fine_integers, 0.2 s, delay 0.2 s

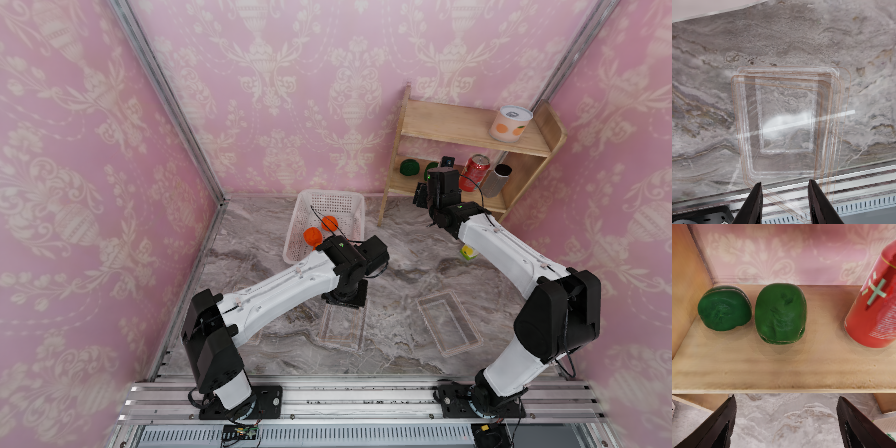R 511 -241 266, 85 -27 -45, -29 -96 1, 74. L 206 42 167, 10 -3 -99, -21 -98 1, 33. Camera -53 66 798, 63 0 -77, 0 -100 0
51064,-24100,26612,25199,-3655,15401,7391,20555,4243,16740,31022,-3284,1536,3344

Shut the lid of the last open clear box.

51064,-24102,26610,25198,-3657,15401,7434,19549,1904,13411,30459,-3284,727,2221
